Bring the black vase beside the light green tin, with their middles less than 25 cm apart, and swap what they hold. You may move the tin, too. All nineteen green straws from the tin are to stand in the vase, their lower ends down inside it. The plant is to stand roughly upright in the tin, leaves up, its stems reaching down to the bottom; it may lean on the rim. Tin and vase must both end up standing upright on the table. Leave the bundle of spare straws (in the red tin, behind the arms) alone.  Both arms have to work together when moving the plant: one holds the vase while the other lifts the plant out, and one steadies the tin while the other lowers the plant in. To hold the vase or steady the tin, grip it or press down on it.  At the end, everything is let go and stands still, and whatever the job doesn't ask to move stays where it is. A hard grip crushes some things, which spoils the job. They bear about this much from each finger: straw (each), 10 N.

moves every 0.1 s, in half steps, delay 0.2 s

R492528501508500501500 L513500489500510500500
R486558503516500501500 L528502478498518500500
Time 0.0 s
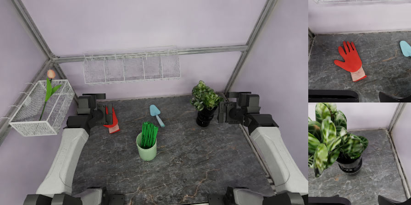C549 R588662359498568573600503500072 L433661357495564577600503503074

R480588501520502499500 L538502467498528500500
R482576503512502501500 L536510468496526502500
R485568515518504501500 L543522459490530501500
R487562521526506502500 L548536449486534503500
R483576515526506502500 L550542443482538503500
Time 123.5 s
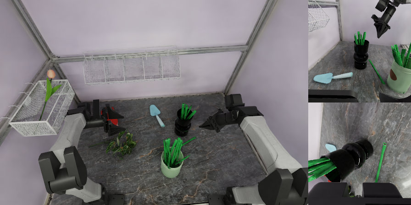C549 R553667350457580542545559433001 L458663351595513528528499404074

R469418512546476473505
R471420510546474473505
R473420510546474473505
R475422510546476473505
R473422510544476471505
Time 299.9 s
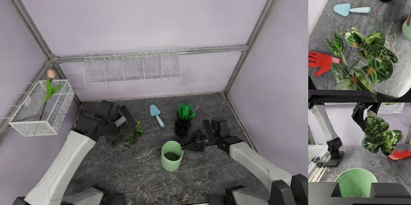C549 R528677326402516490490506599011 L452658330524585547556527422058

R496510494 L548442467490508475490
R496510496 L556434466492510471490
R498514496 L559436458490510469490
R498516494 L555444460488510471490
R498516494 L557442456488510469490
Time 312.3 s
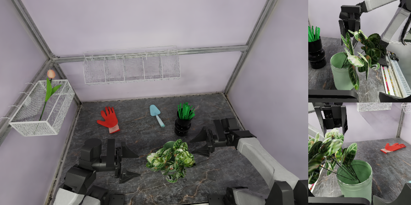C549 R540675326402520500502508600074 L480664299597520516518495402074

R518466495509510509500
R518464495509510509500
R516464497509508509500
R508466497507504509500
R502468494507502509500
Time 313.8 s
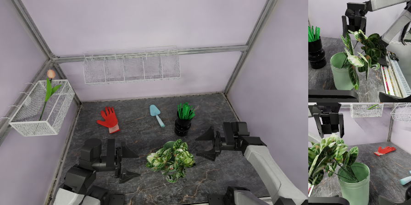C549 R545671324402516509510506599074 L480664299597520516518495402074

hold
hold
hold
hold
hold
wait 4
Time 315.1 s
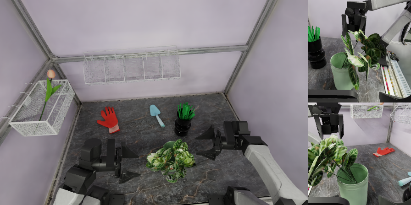C549 R545670325402515509510504599074 L480664299597520516518495402074

done
